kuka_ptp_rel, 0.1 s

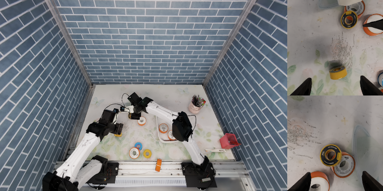R joints 50 133 120 -50 -2 -45, 366 123 97, 28 36 -89, 95 1 31, 81. L joints -18 56 45 -48 -2 -2, 237 234 133, 48 -12 -87, -27 -96 -1, 81. Camera -115 50 901, 63 -1 -78, 0 -100 1

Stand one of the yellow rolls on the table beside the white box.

R: PTP_REL {A1 0.05, A2 -0.07, A3 -0.37, A4 0.40, A5 0.05, A6 -0.46}
L: PTP_REL {A1 -1.36, A2 -0.77, A3 -0.94, A4 -0.05, A5 -1.33, A6 -2.53}
L: GRIP(81.0)
